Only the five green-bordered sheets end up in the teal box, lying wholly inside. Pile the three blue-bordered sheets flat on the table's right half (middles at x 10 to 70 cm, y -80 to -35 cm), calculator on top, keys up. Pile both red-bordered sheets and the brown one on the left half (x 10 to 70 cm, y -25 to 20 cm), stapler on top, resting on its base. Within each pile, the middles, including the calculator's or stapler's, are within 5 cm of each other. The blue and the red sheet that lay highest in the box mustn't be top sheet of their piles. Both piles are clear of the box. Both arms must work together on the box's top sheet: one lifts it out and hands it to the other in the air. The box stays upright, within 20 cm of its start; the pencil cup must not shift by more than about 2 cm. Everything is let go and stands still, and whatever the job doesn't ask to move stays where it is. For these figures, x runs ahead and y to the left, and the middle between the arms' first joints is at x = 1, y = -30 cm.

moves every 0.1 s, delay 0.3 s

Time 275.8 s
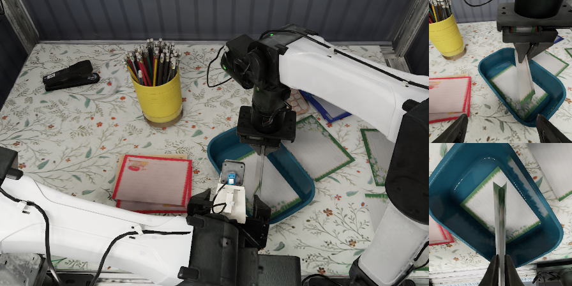C555 R523643346499600496599500484006 L506632318515547587599497485074

L493490497
L494491497
L494491497
L494491497
L495491498
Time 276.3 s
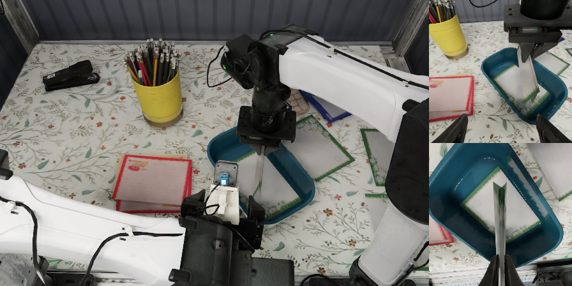C555 R523643346499600496599500484006 L504632317515547587599497485074

L497494500
L499498500
hold
hold
hold
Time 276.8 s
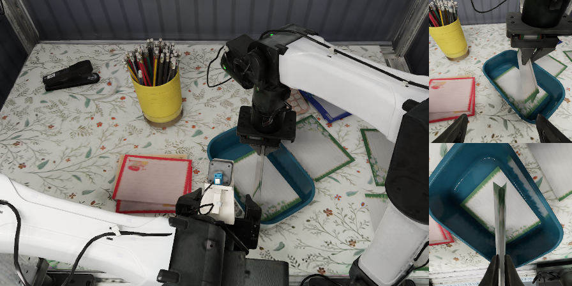C555 R523643346499600496599500484006 L503629317516546587599495484074

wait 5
R500500500500495501495 L487503506498503503500
R500501500500490501495 L473505512496505506500
R499502500500485500495 L463505517494507507500
R499502499499487500495 L476499514494505502500
R500503499499486500495 L480500514493506502500
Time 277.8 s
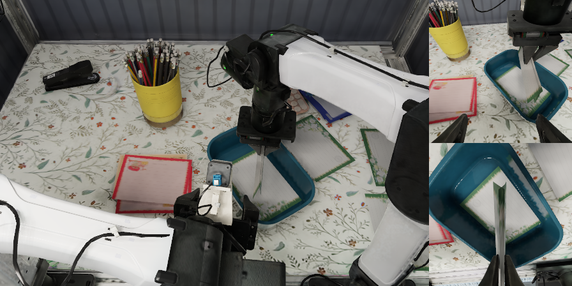C555 R523643346499600496599500486006 L500630317516547587598499483074

R500503499499485500495 L479506513492508505500
R500503499499483500495 L469510516491509507500
R500503498499486500495 L479505512492508504500
R500504498499486500495 L482503511492509504500
R499505498499485500495 L481505512492510505500
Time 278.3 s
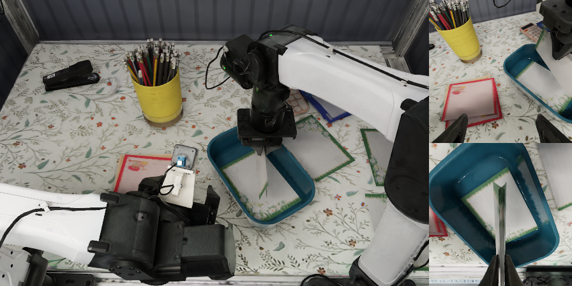C555 R522644347500600495600501502006 L485632324516552584597507478074

R500506498499483500495 L472509515491510506500
R500506498499486500495 L481505511493509504500
R501506498499485500495 L483503510493511503500
R500506498499484500495 L482505512493512505500
R500506498499483500495 L473507515492512505500
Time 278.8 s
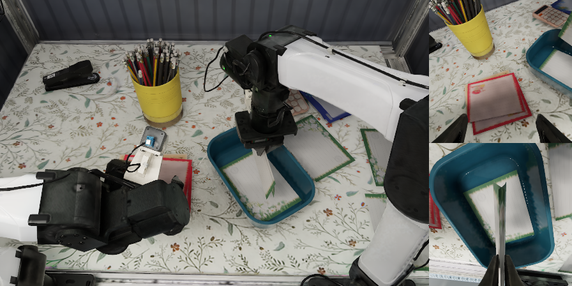C555 R522644347500600495598501519006 L471634331514560579595515472074

R500505497499486500495 L484503511494511503500
R500506498499486500495 L487503510494513503500
R501507498499485500495 L485504512493514504500
R500507498499483500495 L476505517493514504500
R500506497499486500495 L486501512495514502500
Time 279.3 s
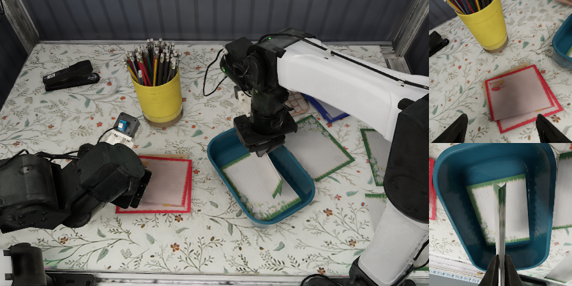C555 R521645347501600495593501536006 L457636336513567574592521466074

R500517498499491500495 L490501512495516502500
R500529498499495500495 L488502514495517503500
R500538498 L478502518495516503500
R498530500 L488499514497516501500
R496528503 L491497515498518501500
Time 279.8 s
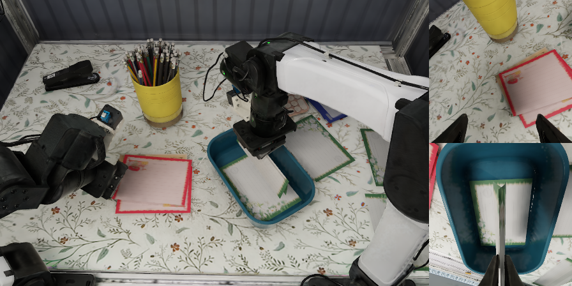C555 R521648346501600495587501550006 L444640342510575566587526458074

R496530504502499502495 L489497517498519501500
R497536502 L479497522498517502500
R498530502 L488493521500516501500
R497517503 L490489524502518501500
R496506504502499503495 L486487527503518502500
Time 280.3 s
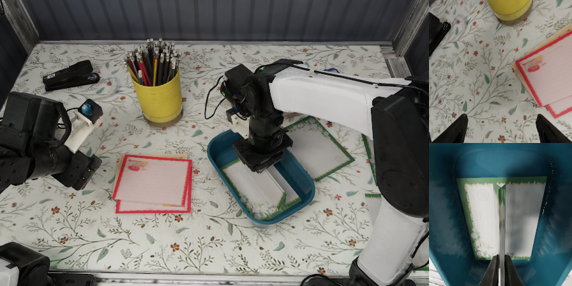C555 R521661345502600493586501551006 L430644346507582557582528450074

R498504500 L476487532503516503500
R500504498 L485487528504515502500
R501503497499500500540 L487488532503516502500
R502503497499500500540 L486488538503516503500
R502502497499500500540 L478489545502515504500
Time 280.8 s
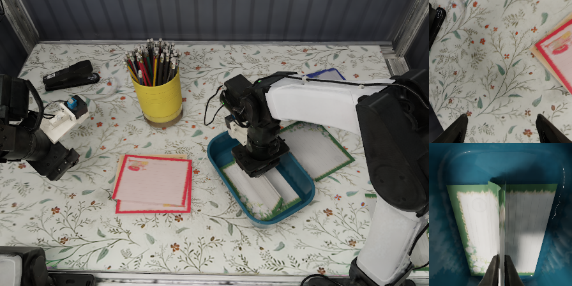C555 R520666347501600495586501551006 L418648351505588547575528440074

R501501498499500500521 L485490536504513503500
R499496499500500500534 L489490539504513503500
R499492499500500501524 L491490544504513504500
R499489500500500501511 L487491554502513505500
R499488501 L489492543503510503500
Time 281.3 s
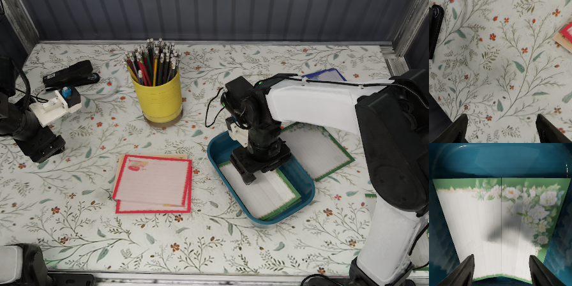C555 R521667346502600495586501552067 L410649360504592540565528429074

R498477501 L489493542502509504500
R497467502 L490494543501509505500
R497458502 L489495552500509506500
R498463500 L493497542501508504500
R500473498 L494498539500508504500
